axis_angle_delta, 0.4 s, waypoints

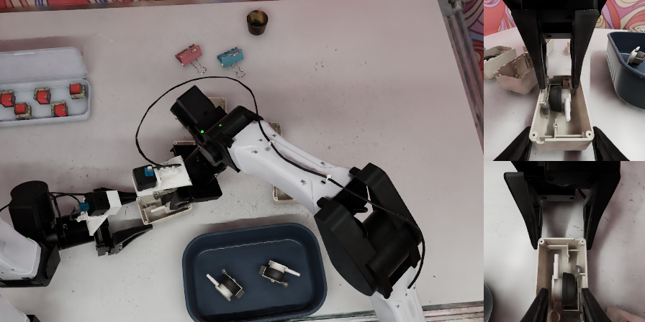R 275 92 58, -23 56 -80, 93 37 -1, 32. L 247 152 35, 34 -91 -22, -94 -35 0, 56. Camera 10 -15 878, 38 -2 -93, 1 -100 2

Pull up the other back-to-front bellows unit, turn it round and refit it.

right position: 0.0 0.0 0.1; rotation: 0.70 -0.71 0.00 0.1; gripper: 3.3
left position: 0.0 0.0 0.0; gripper: 4.5
